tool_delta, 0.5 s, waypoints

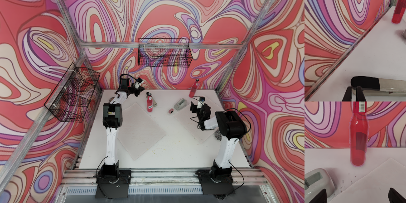R 366 789 638, 2 20 98, 100 0 -2, 78. L -73 750 757, 75 39 54, 55 9 -83, 6. Camera 883, 1 77 64, 100 -1 0

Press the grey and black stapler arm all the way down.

R500501500500501500501 L487533533481492496494
